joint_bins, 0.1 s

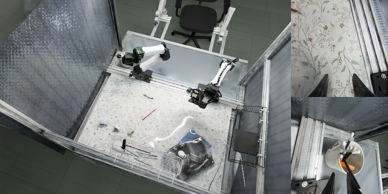R joints -52 27 38 -80 44 16, -38 -442 160, -38 -63 -68, -85 -5 52, 21. L joints -16 63 47 -69 34 83, 136 168 125, -10 -56 -82, -98 17 0, 38. Camera 866 33 1448, -43 -14 -89, -32 95 0

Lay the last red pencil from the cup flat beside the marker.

127 128 128 129 127 127 59 128 128 128 128 128 128 104
